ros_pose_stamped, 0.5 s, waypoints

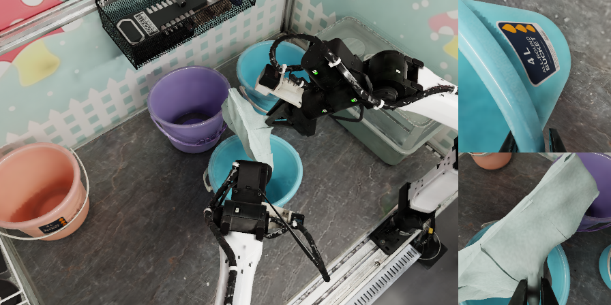R 315 -72 332, 56 45 -70, 62 -78 0, 9. L 239 51 178, 32 -34 -89, -58 67 -46, 19. Camera 7 286 962, 41 -32 -86, -62 -79 0
right_pose: {position: {x: 0.3151, y: -0.0724, z: 0.3323}, orientation: {x: -0.871, y: -0.304, z: -0.364, w: 0.129}}
right_gripper: {position: 0.0087}
left_pose: {position: {x: 0.2386, y: 0.0505, z: 0.1776}, orientation: {x: -0.341, y: 0.909, z: -0.220, w: 0.092}}
left_gripper: {position: 0.0193}

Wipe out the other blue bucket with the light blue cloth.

right_pose: {position: {x: 0.3111, y: -0.0710, z: 0.2551}, orientation: {x: -0.883, y: -0.320, z: -0.324, w: 0.116}}
right_gripper: {position: 0.0000}
left_pose: {position: {x: 0.2456, y: 0.0443, z: 0.1685}, orientation: {x: -0.349, y: 0.900, z: -0.241, w: 0.096}}
left_gripper: {position: 0.0055}
